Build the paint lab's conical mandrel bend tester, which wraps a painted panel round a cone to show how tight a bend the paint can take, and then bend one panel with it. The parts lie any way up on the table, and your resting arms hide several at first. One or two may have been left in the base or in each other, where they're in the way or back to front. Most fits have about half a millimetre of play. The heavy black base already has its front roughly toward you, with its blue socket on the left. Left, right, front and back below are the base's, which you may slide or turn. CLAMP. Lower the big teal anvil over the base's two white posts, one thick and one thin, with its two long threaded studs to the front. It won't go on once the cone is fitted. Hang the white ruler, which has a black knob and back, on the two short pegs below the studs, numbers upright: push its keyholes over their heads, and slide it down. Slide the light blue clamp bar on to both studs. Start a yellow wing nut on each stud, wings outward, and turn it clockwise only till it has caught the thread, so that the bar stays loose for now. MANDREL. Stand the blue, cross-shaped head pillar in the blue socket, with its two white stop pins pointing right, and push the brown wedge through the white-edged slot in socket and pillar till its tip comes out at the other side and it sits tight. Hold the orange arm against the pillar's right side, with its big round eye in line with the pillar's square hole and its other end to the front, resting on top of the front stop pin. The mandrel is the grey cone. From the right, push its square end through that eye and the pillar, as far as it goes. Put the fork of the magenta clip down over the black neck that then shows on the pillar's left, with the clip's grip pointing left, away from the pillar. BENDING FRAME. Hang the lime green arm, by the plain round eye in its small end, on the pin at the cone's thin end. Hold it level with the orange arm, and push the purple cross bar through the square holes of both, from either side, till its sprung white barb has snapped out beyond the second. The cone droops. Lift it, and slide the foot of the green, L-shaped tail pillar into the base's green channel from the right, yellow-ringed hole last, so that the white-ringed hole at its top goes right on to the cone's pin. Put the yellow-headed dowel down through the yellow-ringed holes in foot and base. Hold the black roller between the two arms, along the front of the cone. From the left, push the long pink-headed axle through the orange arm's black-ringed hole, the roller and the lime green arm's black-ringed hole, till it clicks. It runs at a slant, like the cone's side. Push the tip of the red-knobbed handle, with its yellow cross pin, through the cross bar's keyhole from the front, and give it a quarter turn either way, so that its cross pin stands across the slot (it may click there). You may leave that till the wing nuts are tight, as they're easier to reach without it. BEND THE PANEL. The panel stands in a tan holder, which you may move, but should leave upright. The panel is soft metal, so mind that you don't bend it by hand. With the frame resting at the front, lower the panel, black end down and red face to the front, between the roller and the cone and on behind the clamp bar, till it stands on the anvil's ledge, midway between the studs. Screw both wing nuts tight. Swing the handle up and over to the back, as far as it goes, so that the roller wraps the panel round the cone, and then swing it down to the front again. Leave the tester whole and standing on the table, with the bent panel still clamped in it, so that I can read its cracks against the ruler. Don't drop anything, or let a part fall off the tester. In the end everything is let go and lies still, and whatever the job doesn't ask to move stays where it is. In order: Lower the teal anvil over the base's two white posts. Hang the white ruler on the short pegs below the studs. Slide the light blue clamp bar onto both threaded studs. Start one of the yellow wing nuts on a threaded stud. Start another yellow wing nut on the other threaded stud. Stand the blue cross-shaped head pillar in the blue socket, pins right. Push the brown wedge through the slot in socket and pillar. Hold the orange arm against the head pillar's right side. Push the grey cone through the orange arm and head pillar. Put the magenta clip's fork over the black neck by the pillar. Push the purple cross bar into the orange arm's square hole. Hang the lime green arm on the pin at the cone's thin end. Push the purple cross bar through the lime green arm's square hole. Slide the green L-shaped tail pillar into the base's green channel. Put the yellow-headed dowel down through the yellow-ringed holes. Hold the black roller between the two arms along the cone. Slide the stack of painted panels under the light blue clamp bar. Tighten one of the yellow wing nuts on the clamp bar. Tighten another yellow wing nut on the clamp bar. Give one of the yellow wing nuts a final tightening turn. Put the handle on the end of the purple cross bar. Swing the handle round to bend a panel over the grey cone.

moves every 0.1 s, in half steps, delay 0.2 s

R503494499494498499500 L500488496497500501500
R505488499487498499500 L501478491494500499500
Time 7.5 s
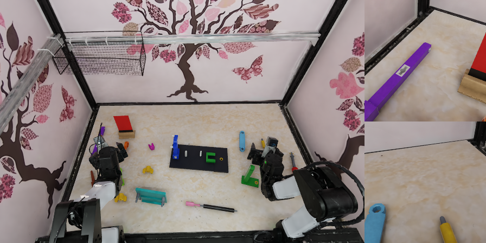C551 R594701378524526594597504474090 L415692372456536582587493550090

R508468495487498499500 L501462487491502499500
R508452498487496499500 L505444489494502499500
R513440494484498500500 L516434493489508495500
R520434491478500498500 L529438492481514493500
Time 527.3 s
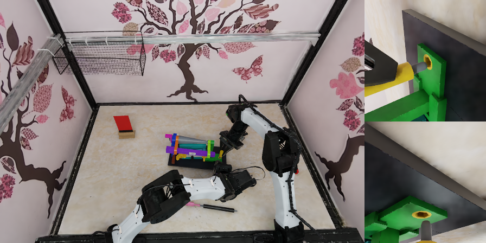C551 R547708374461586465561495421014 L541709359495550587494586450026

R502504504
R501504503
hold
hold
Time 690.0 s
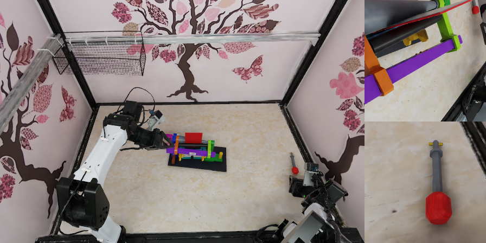C551 R626710342519557580598498478062 L486666360576565509564429469033

R514500511
R506500518506498501500
R502504520503496502500
R501508522
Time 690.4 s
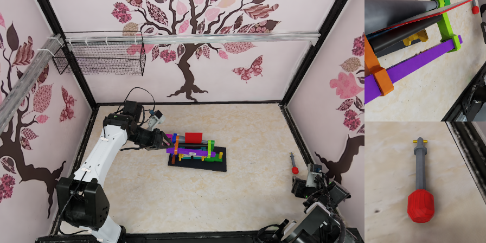C551 R629711342522557579597498475062 L486666360576565509564429469033

R501510522
R504504516
R506500513
R504498509
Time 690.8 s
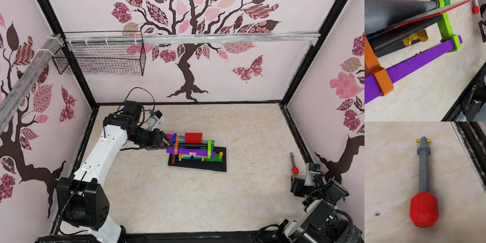C551 R629713343520557579597498477062 L486666360576565509564429469033

R502500508
R500502507
R499502506
R499502506
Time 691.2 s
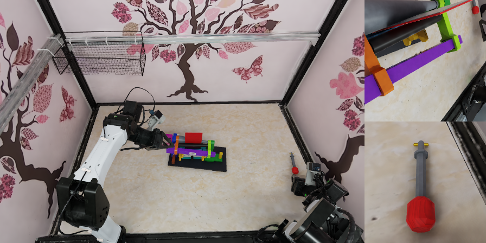C551 R630713344521556580597497476062 L486666360576565509564429469033

R500498504
R501498503
hold
hold
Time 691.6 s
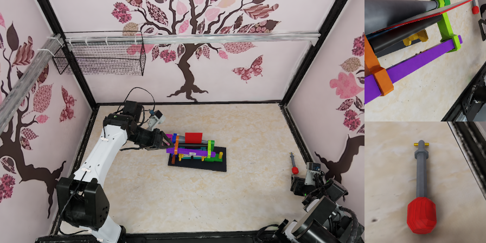C551 R630713345521556580597499476062 L486666360576565509564429469033

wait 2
R511498521504504498500
R524496541508508495500
R525496539509510494500
R523500535507508493500
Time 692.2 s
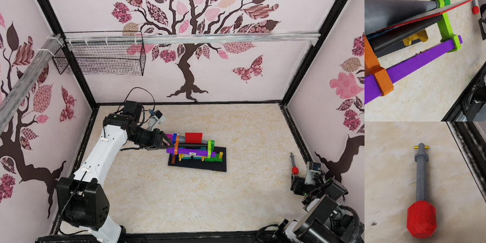C551 R630713346520556580597500476062 L486666360576565509564429469033

R519506530504506493500
R512514531500502496500
R512508519
R511504516501504494500
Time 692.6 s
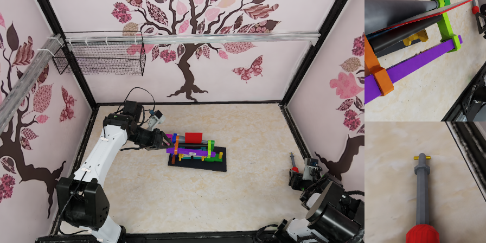C551 R631716352520555581597501476062 L486666360576565509564429469033

R511506513500504496500
R506512513
R507512511
R505512510499502497500
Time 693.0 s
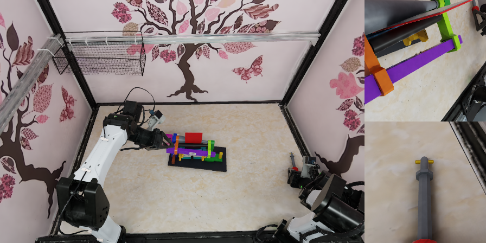C551 R632718355519555581597501477062 L486666360576565509564429469033

R505514508
R505512508497502498500
R504508505
R506502501
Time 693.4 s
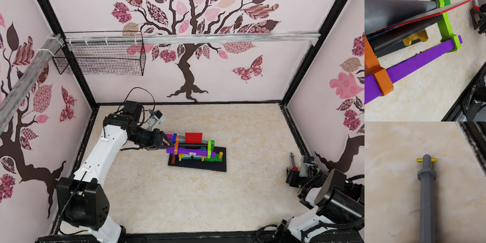C551 R631720357518556581597501478062 L486666360576565509564429469033

R505504496
R503506495
R503506495
R503506495
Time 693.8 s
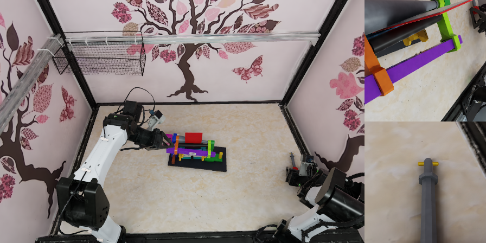C551 R632720358518555581598501478062 L486666360576565509564429469033

R503506495
R500506496
R498504496
R498504496
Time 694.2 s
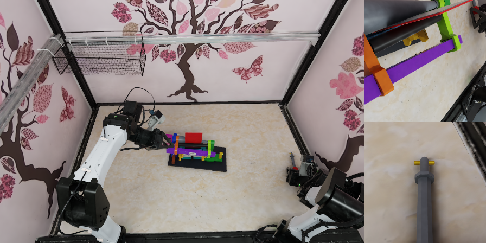C551 R632720358519556581597500477062 L486666360576565509564429469033

R498504496
R498504496
R498504496
R497504498
R497504498
R498504496
R497502498
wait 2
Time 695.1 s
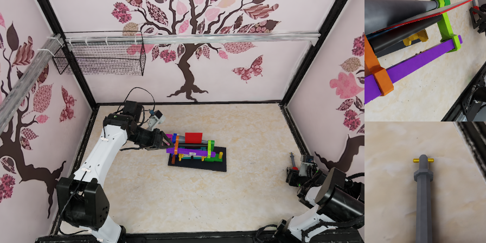C551 R632721357520556580597499476062 L486666360576565509564429469033

R500500500500500500460
R500500500500500500460
R500500500500500500460
R500500500500500500474
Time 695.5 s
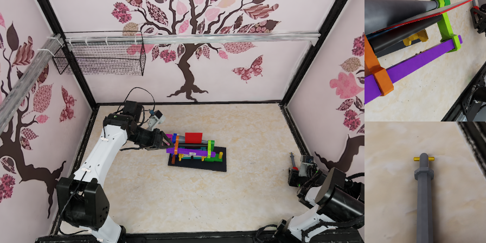C551 R632721357520557580597500476035 L486666360576565509564429469033

R500500500500500500475
R500500500500500500475
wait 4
R497494493496502502490
R494490487490502505490
R494476482487514513490
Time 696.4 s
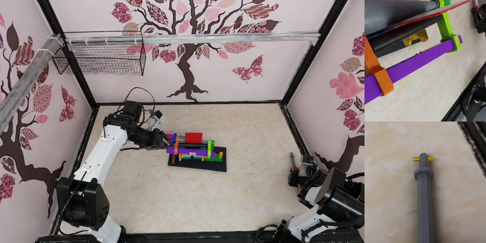C551 R632721357520557580597500476026 L486666360576565509564429469033

R496466484487524518490
R476466490485532524490
R458472493483538527490
R439482484482540529490
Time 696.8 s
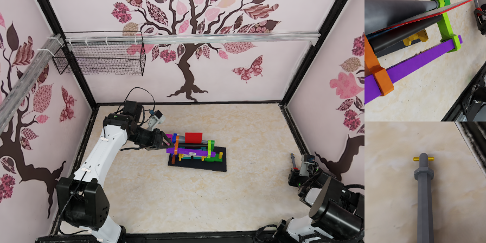C551 R630717355521561576596503471026 L486666360576565509564429469033

R438484471481544528490
R456486468484542523490
R458482465487538518490
R457476462490536513490
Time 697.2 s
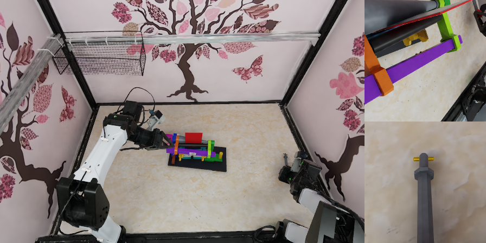C551 R617713354522569569591512460026 L486666360576565509564429469033

R451470465494530510490
R448466466494524510490
R450470463492522509490
R446470462492518509490
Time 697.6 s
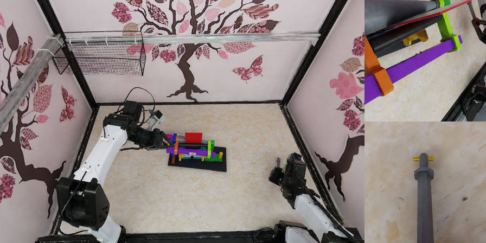C551 R605711349522574564586517451026 L486666360576565509564429469033

R443468467492512509490
R442462472493506507490
R441456478495504509490
R463462484499506506490
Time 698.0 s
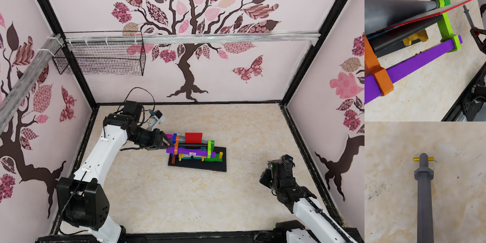C551 R592708345517578560585519451026 L486666360576565509564429469033

R461464483495504504490
R453466481492502502490
R436462482489496503490
R434458481491498499490
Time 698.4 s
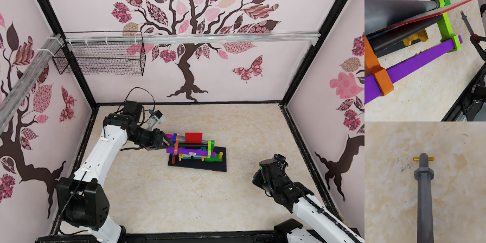C551 R584704342512580559585522453026 L486666360576565509564429469033

R440460475490502496490
R447460475491504495490
R452454475498508492490
R452452478502510489490
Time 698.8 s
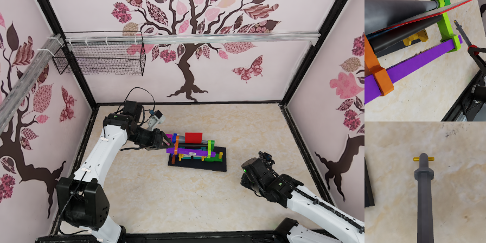C551 R567699338505585553590520460026 L486666360576565509564429469033

R454452479506510487490
R456452485509512485490
R455450489515512483490
R451448491518510483490
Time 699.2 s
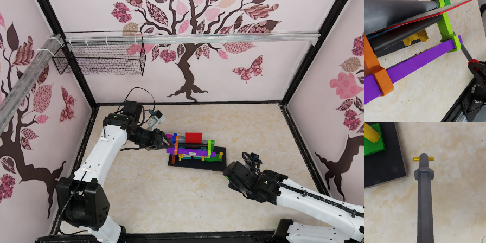C551 R556695334504586551591518463026 L486666360576565509564429469033

R478458498517512484490
R477458503519508484490
R470460503521504480490
R448454501525498475490
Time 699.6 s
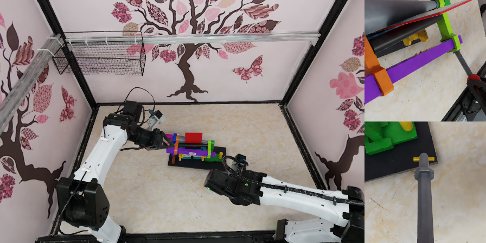C551 R543690331508583555592515463026 L486666360576565509564429469033

R465462504521498480490
R469464505521496480490
R467466504521494478490
R444464503522488476490
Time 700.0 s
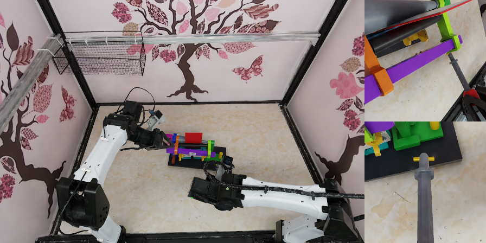C551 R532687330511579560594512467026 L486666360576565509564429469033

R458468503518490478490
R463470508520492482490
R462468512522494483490
R452470510523492486490
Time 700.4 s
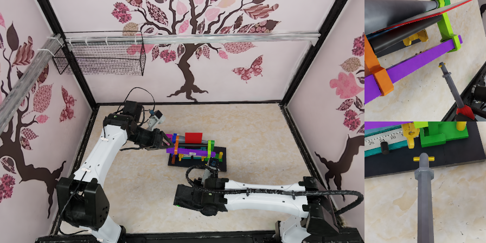C551 R522686328511576565596509473026 L486666360576565509564429469033

R465474511520494486490
R476474513519494488490
R481472516517494487490
R479472515517494487490
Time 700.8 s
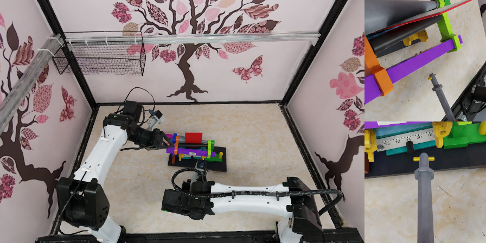C551 R513685328510572569597508478026 L486666360576565509564429469033

R482476515517492487490
R492478514514494488490
R503478518514496488490
R506478525513498489490
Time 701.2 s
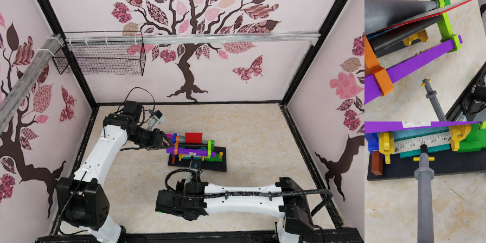C551 R507684329508569571598508481026 L486666360576565509564429469033

R510478530512500491490
R512480531511500490490
R515482533511502490490
R516482528512502488490
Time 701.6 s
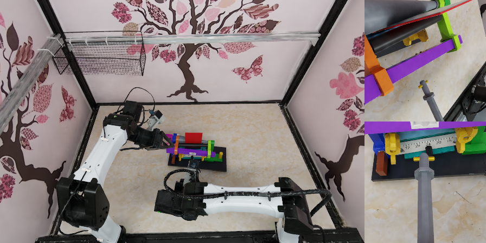C551 R506684329507569572598508482026 L486666360576565509564429469033

R515482521511500490490
R515482518512500488490
R516484517510500487490
R517484518510500487490
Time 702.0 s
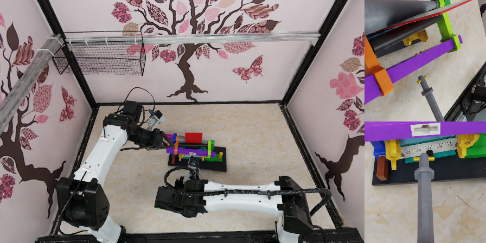C551 R506684331507569572598509482026 L486666360576565509564429469033

R517484518510500487490
R517486515509502489490
R513488510507502493490
R507492504
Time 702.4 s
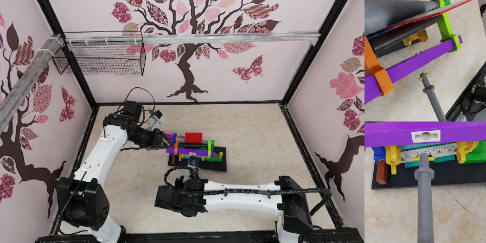C551 R507683332509567574598507482026 L486666360576565509564429469033

R502494501
hold
hold
hold
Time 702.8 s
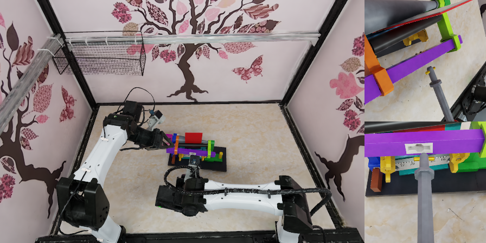C551 R508682333511564576598504482026 L486666360576565509564429469033

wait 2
R497504505501498498490
R494506510502498497490
R494506510
R495504509
R495500504
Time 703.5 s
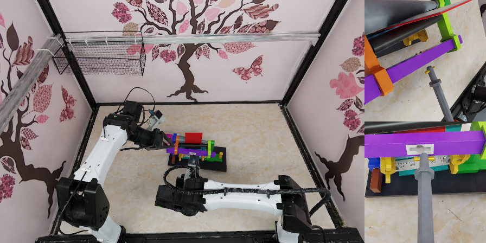C551 R508682334512564576598503482026 L486666360576565509564429469033

R495498504
R495498504
R496498502
R496498502
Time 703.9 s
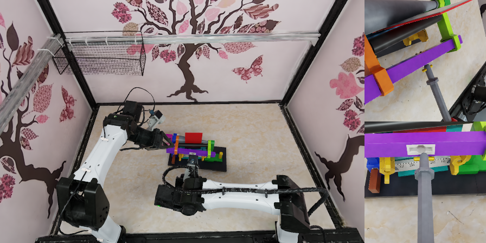C551 R508683334512564576598502483026 L486666360576565509564429469033

hold
hold
hold
hold
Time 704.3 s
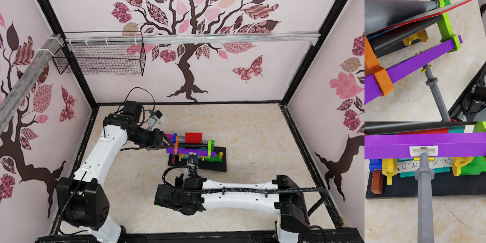C551 R508683335511563576598503483026 L486666360576565509564429469033

R502498501503498499490
R501496503
R501498505
R503502507
R505504508
R506504509
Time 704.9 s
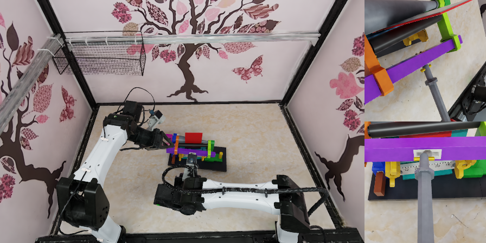C551 R507682335511563577599503484026 L486666360576565509564429469033

R508504510
R510506511498502499490
R510506511
R508506510
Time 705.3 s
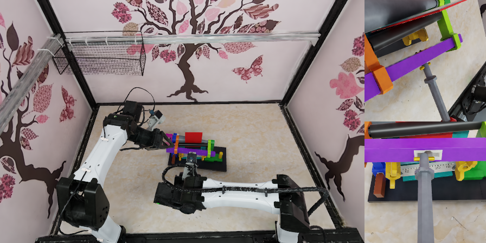C551 R507682336511562577599502484026 L486666360576565509564429469033

R508506510
R508506510
R508506510
R508506510
R508506510
R509506508
R509506508
R509506508
R509506508
R509506508
R509506508
R507504504
R505502499
R507502500
R507502500499504502490
R507502500
R507502500
R507502500
R507502500
R507502500
R507502500
R507502500
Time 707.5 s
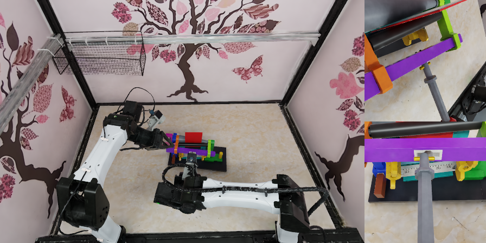C551 R507682336511562577599503484026 L486666360576565509564429469033

R507500500
R502500497
R499498490
R499498490
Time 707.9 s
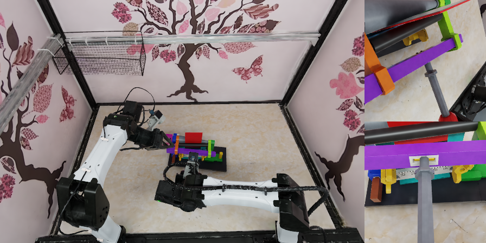C551 R508683337512563577598504481026 L486666360576565509564429469033

R498498492
R500498493
R500498496
R501500503
R503502511
R503504514498496499490
R502502515
R502502520
R501500522
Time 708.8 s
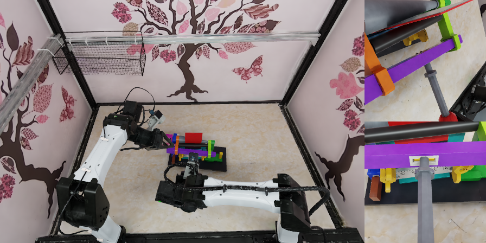C551 R508683337511562577599503483026 L486666360576565509564429469033

R500500523496500502490
R499500521
R498500518
R499500513
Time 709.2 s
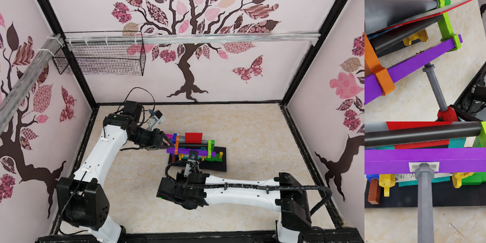C551 R509683339511563577599502484026 L486666360576565509564429469033

R498500511
R498498508
R498500508
R498500508
